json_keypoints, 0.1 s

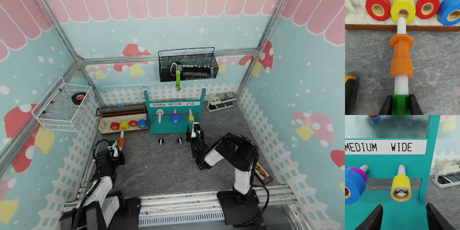R 383 -117 147, 100 -3 0, -3 -100 -1, 58. L 278 349 66, 79 4 -61, 6 -100 1, 21. Camera -96 34 852, 64 -3 -77, -7 -100 -1
{"right": {"points": [263.0, -113.4, 147.3, 384.2, -78.6, 147.2, 381.6, -156.1, 146.5]}, "left": {"points": [182.7, 343.6, 139.3, 279.1, 328.3, 66.6, 276.5, 369.1, 66.1]}}

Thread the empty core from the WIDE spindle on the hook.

{"right": {"points": [263.1, -113.8, 148.7, 384.2, -78.3, 149.4, 381.8, -156.6, 148.3]}, "left": {"points": [182.5, 343.8, 139.2, 277.9, 338.7, 65.9, 276.7, 358.6, 65.7]}}
